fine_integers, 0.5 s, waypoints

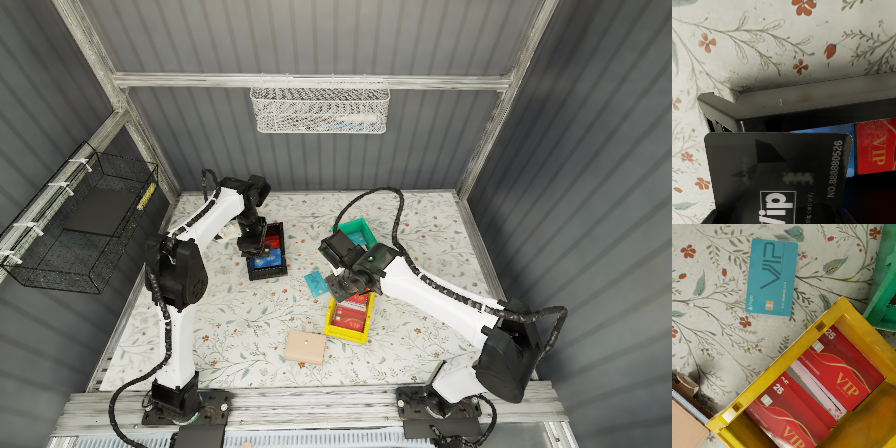R 244 -73 170, 36 20 -91, 50 -87 1, 0. L 404 178 117, 0 3 -100, 100 -2 0, 53. Camera -131 -49 871, 64 -2 -77, -2 -100 0
24432,-7320,17040,-28765,-7661,-6172,0,40421,17818,11742,-22321,-21842,-266,5315

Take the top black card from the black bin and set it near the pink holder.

24456,-7323,17045,-28773,-7659,-6183,0,30440,19778,13076,-28588,-12870,-29,5094
